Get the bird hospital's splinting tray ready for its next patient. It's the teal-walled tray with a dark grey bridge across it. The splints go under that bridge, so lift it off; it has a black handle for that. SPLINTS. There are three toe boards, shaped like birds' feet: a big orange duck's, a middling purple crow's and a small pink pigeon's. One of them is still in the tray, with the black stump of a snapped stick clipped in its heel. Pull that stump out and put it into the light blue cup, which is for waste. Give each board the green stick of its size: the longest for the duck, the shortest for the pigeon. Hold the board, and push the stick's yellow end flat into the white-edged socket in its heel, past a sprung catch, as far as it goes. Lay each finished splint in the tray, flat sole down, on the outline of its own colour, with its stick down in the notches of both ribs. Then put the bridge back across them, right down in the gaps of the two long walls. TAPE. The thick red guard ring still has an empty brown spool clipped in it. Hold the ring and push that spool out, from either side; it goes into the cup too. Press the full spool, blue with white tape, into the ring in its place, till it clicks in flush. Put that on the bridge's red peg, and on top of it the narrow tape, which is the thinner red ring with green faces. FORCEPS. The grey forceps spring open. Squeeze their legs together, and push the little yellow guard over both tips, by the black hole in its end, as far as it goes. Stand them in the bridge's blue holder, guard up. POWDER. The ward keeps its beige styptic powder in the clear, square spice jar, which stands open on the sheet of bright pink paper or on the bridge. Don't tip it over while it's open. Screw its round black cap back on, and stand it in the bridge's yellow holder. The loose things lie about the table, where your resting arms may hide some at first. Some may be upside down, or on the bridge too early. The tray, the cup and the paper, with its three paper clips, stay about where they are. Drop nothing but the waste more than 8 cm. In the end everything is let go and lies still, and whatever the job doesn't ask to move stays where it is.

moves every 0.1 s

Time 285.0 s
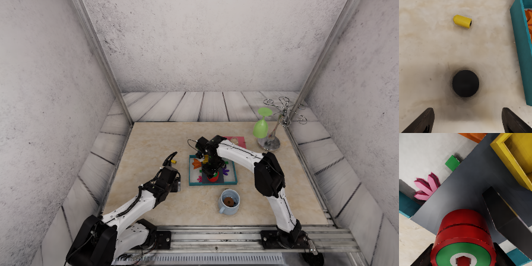C548 R522705360501600499568500573062 L465707350501579561600500499071

R500504499
R501501499
R501501498
R501501498
R501501498
R501501498
R501501498
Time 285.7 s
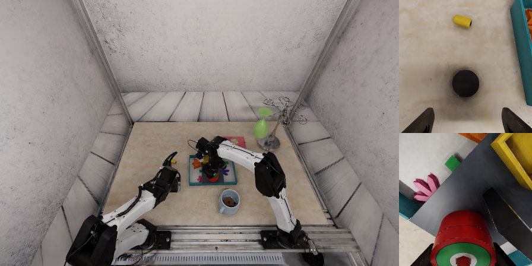C548 R522705360501600499568500573062 L465707350501579561600500499071

R501501498
R501501498
R501501498
R502501498
R502501498500500499514
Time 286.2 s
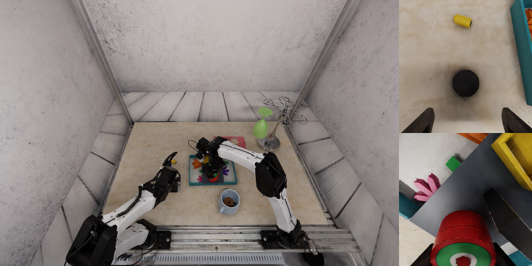C548 R522705360500600500568500574062 L465707350500579561600500499071

R501501499500500499509
R501501500500500499507
R499498502
R499498502
R499498501
R499498501
R499498501500501501506
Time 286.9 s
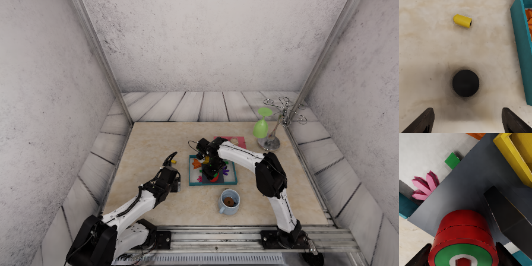C548 R523706359500600500568500574071 L465707350500579561600500499071

R499498501500501501506
R499498501
R499499501
hold
hold
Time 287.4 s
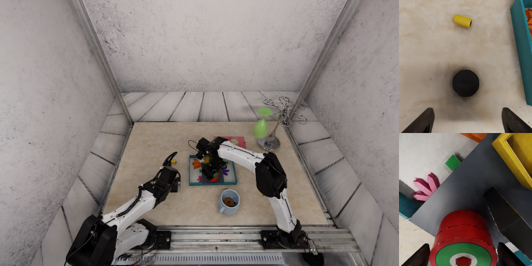C548 R522706360500600500568500574075 L465707350500579561600500499071

R500498500
R500495500
R500484500
R500475500
R503465502501501500500
R507460502501502500500
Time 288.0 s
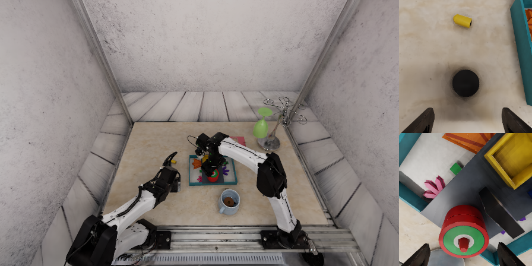C548 R521697361498600502568500573075 L465707350500579561600500499071

R510469500
R517471507502505500493
R523471514504507501493
R523469518506508503500
R525465526511510505500
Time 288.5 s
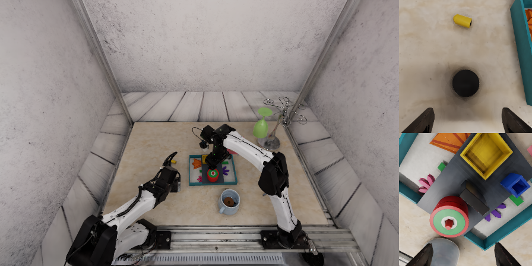C548 R526690365498600503572500570069 L465707350500579561600500499071

R526466529513511507500
R526469532514511508500
R528478535515512508500
R528486538515513507500
R525491537515512507500
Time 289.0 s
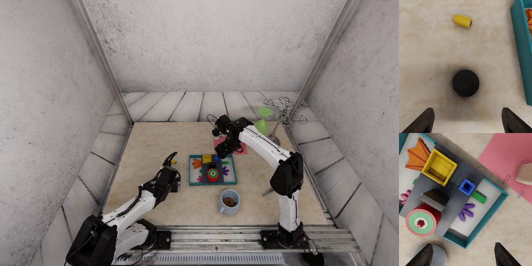C548 R538681377491598518582497557069 L465707350500579561600500499071

R523494539516512508500
R523495541517512509500
R522495540517512509500
R522497543518512509500
R521501543519512509500
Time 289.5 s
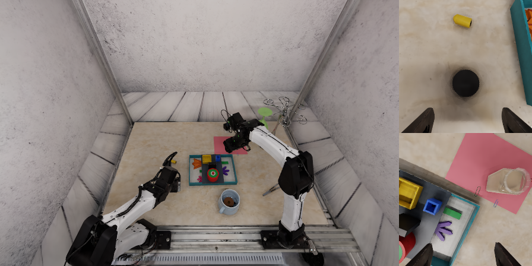C548 R548683388488595530590497544069 L465707350500579561600500499071

R521503542519512509500
R513498533516509507500
R510496531516507507500
R507494529515506507500
R509499525514506506500
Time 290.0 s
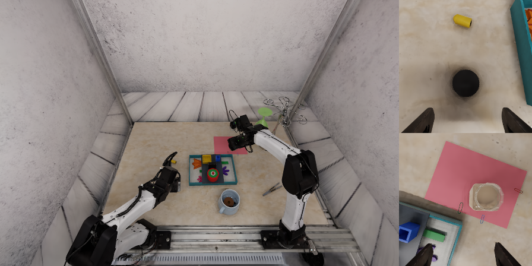C548 R555690398487589543594498533069 L465707350500579561600500499071

R509498523512506505500
R508497521511505505500
R505494519511505505500
R503494514509503504500
R503496511507503503500
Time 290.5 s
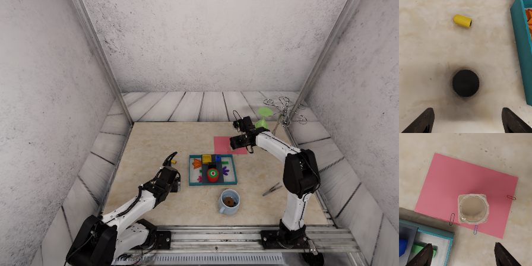C548 R558692403486586549596499529069 L465707350500579561600500499071

R503496511507503503500
R504499511507503503500
R505502511506503503500
R505501510506503503500
R503498509506502503500
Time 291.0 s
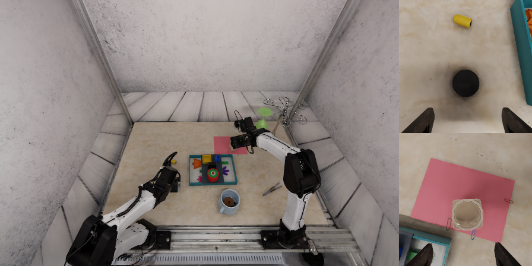C548 R560693405486584552596499527069 L465707350500579561600500499071

R501498507505502502500
R500497506504501502500
R500497505504501502500
R500497505504501502500
R500497504503501501500
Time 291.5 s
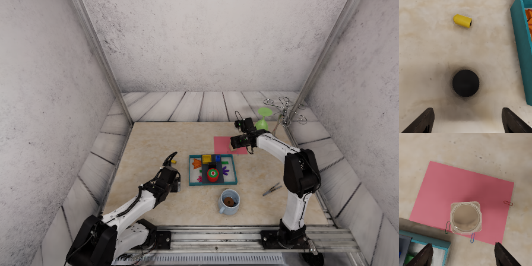C548 R560694406486583554597500526069 L465707350500579561600500499071

R500496503
R500495502
R500496501
R501497500
R501498499
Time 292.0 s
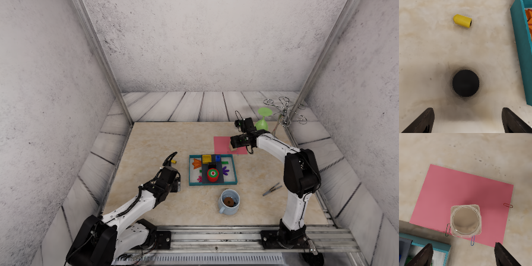C548 R560693407485582555597500526069 L465707350500579561600500499071

R501498499
R501498499
R501498500
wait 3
R500504502 L500503503
R500507504500498500500 L500507505
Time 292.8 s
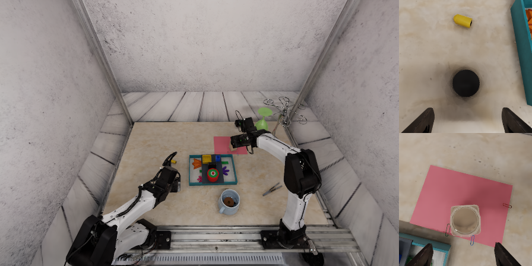C548 R560693407485582556597500525069 L465707350500579561600500499071

R499515510500496500500 L500514511
R497522514500495500500 L501519516501500500500
R495524513499495500500 L503514516
R492530513498495500500 L506509517504501498500
R491528512498495500500 L507505518505502497500
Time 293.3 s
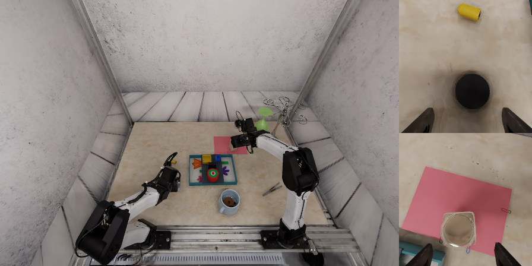C548 R561696410485581557596499527069 L464714354497580560600503502071

R491524513499495500500 L506507517504502497500
R492521513499496501500 L506508514502502498500
R493515512499496501500 L507504510502502498500
R493513512500497501500 L507502509502502498500
R492513512500497501500 L507502510502502497500
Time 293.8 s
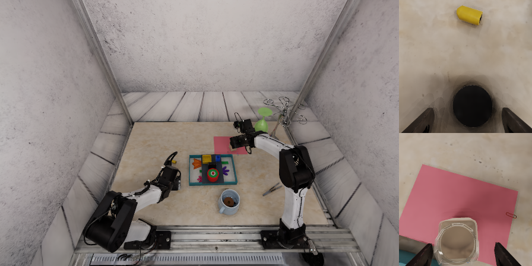C548 R560700412485581556596499528069 L464717357497580561600502502071

R492516511499497501500 L506504510502502498500
R492518510499497501500 L505505509501502498500
R492517509499497501500 L506503509502503498500
R493515508499497501500 L506502508502502498500
R493513507 L506501506501502498500
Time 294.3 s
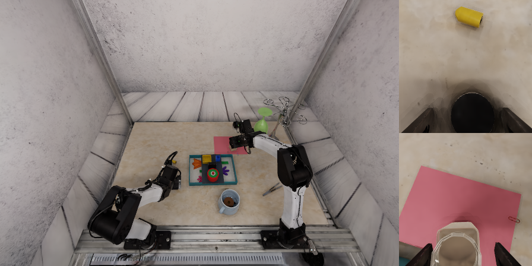C548 R560702414484581556596499528069 L464719359497579561600502502071

R493512507 L506500504501502498500
R494511507 L505500503501502498500
R494511506 L505500503501502498500
R495510504 L505500503
R497507501 L504501502
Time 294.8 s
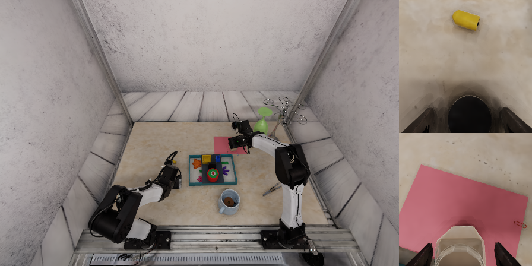C548 R558705415483582555595500530069 L465719359499579562600501501071

R498501501500499500460 L503501501500501499460
R499498501501500500460 L502500501500501499460
R499498501501500500460 L501500500500501500460
R500499501500500500461 L500500500500500500460
R500499501500500500461 L499500500500500500460
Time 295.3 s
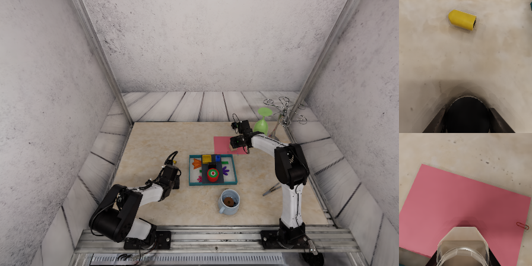C548 R558705415482582555595500531040 L465719360500579562600500500043

R500499501500500500461 L499500500500500500460
hold
hold
hold
hold
hold
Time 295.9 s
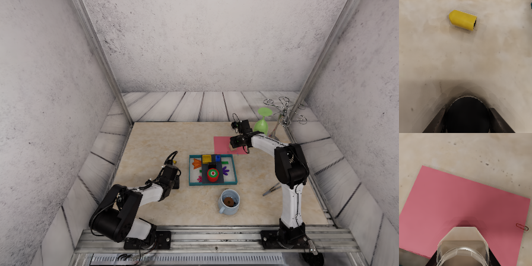C548 R558705415482582555595500531040 L465719360500579562600500500043

hold
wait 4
R500496499 L500497499
R500492499 L500494499
R501480496 L500484497
R501468494 L500475495
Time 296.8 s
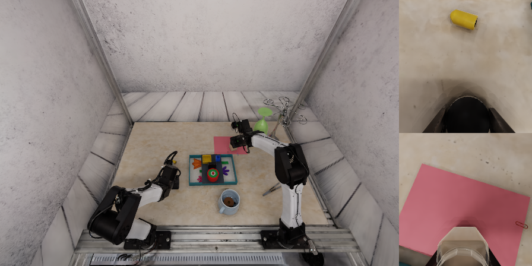C548 R558705415483583553595500531040 L465718359500579562600500500043

R496453489501502500490 L501467494
R491439484502503500490 L502465494
R482434481504505501490 L501474494
R473436478504506501490 L500484493497499501490
R472448477503507501490 L499491494497499502490
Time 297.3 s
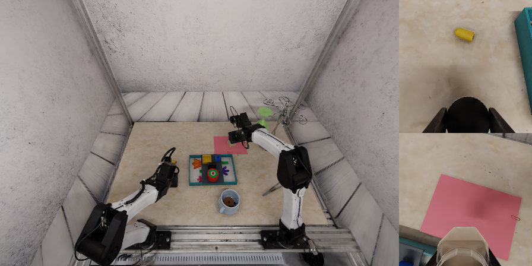C548 R551689411483582554596500529040 L465708357501578562600500500043

R473462475501508500490 L500492497
R475470474500510500490 L501490500
R475470474501512500490 L502489503
R471472475502512500490 L502489504
R469476475503513501490 L502488505
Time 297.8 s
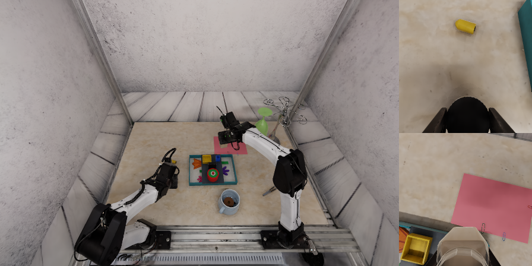C548 R537681402486583554597501523040 L464709356500580560600501499043

R471484476502513500490 L502488505
R473496477502514500490 L501490504
R474505479501514499490 L500494502
R477514482500513498490
R486513488500511498490
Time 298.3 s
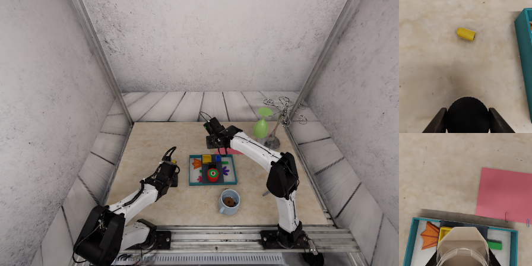C548 R522681393490583555599502515040 L464706357499579562600501501043

R491512491501510498490
R494508493502510498490
R493507494503509498490
R492507494503507498490
R494506494503506498490
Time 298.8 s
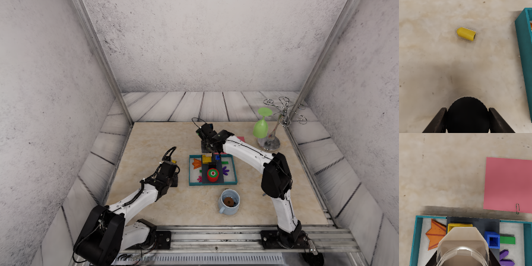C548 R517685390494583555600502508040 L464706357499579562600501501043

R497504496503506498490
R500502499503505498490
R499503499503504498490
R498504499503504498490
R497504498503504498490
